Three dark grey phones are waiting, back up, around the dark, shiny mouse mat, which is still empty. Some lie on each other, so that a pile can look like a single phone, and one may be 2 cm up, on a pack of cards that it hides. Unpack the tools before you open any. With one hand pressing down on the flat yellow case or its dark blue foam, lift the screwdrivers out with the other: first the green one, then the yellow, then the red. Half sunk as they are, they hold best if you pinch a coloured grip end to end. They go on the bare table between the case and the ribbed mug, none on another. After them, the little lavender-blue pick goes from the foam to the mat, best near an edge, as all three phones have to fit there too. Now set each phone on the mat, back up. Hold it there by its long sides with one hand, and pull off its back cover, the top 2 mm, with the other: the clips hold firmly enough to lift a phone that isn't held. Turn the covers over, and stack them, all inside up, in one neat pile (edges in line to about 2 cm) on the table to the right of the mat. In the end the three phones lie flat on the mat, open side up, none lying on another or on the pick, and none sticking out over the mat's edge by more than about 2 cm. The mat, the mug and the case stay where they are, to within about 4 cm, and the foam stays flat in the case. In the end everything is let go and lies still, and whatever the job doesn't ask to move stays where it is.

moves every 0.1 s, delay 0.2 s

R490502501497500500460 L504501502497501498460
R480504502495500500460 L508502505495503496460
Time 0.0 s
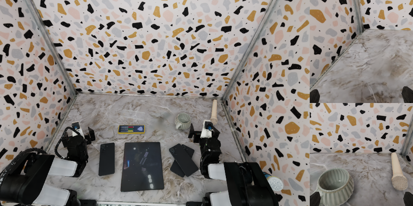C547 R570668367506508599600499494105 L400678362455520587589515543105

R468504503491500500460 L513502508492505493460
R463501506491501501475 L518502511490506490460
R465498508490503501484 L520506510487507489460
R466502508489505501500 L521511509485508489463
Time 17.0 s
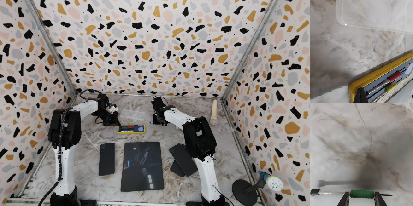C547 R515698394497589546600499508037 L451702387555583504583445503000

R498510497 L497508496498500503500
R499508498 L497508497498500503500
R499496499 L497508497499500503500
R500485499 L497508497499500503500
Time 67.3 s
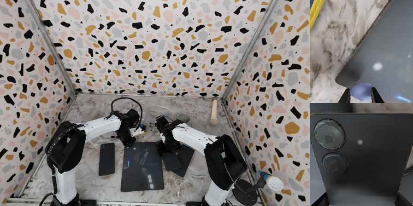C547 R523694337500600501596500529080 L470697351508600502563497423028

R473497504501516501490 L496504505504496501500
R483496502500512501490 L496502505503497502500
R487499502500509500490 L497501506503498502500
R489502502500507500490 L497501506503499502500
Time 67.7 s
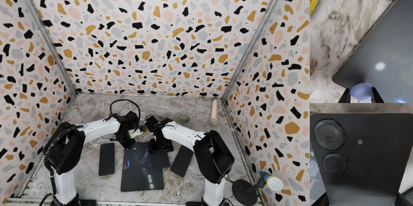C547 R513695339499600502599501514080 L469700350508600503568497427028

R488504501500505500490 L496502505503499502500
R488504501501504501490 L496503504503499502500
R488502503502504501490 L495504504502499503500
R490502504502503502490 L496502504502499503500
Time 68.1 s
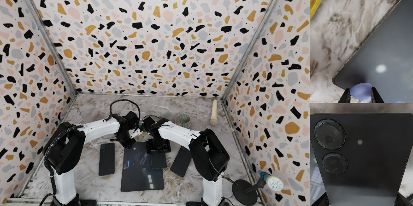C547 R511697339500600500600500507080 L469700350508600504568497427028

R492503505502502502490 L496501504502500502500
R493504504502501502490 L496501504502500502500
R494502503 L496501504502500503500
R495501502 L496501503502500503500
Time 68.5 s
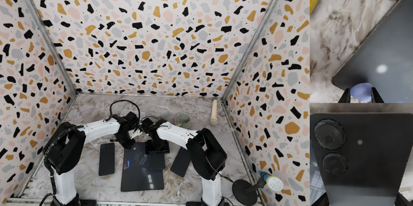C547 R510698339501600500600499505080 L469701350508600504569497427028

R496500501 L496500503
R497500500 L497501502
R497500500 L498501501
R497500500
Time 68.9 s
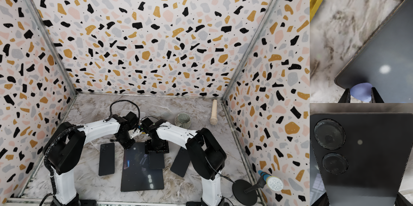C547 R509699339500600501600500505080 L468701351507600506569500427028

R498500500
hold
hold
hold
